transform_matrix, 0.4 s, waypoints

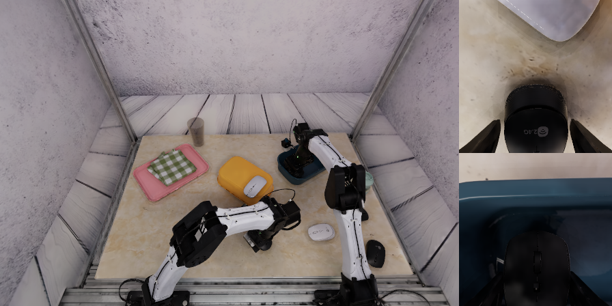R 520 -227 34, 17 5 -98, 50 -87 4, 61. L 208 -39 22, 14 9 -99, 64 -77 2, 72. Camera -131 65 885, 66 1 -75, 0 -100 -1
right matrix: 0.851 0.497 0.169 0.520 0.497 -0.867 0.046 -0.227 0.169 0.045 -0.985 0.034; gripper: 0.061
left matrix: 0.755 0.640 0.143 0.208 0.634 -0.768 0.088 -0.039 0.166 0.024 -0.986 0.022; gripper: 0.072

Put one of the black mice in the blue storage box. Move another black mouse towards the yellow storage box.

right matrix: 0.845 0.511 0.156 0.519 0.506 -0.859 0.074 -0.225 0.172 0.016 -0.985 0.029; gripper: 0.021
left matrix: 0.757 0.639 0.138 0.206 0.632 -0.769 0.098 -0.037 0.169 0.012 -0.986 0.028; gripper: 0.071
